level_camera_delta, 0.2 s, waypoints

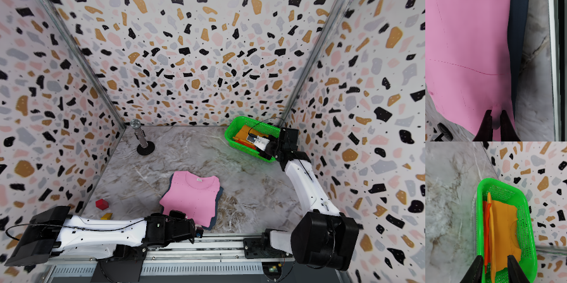R 232 564 462, -29 59 76, 45 -61 65, 25. L -128 737 163, 14 87 48, -22 50 -84, 9. Camera 798, 1 77 64, 100 -1 0

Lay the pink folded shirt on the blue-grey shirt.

R500500500500500500501 L497500500500500501491
